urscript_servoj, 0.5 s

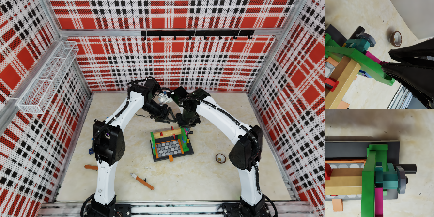R joints 38 120 119 -82 4 25, 349 -55 175, 15 2 -99, 19 -98 1, 14. L joints -22 121 115 -73 49 0, 362 19 206, -16 -74 -65, -41 -55 73, 42. Camera -121 64 886, 64 -1 -77, -1 -100 0
servoj([0.6657, 2.0969, 2.0846, -1.4273, 0.0730, 0.4408]) # right
rq_move(215) # right
servoj([-0.3831, 2.1134, 2.0145, -1.2682, 0.8558, 0.0082]) # left
rq_move(136) # left

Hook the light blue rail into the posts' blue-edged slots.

servoj([0.6729, 2.1338, 2.2864, -1.5862, 0.0732, 0.4478]) # right
rq_move(216) # right
rq_move(134) # left
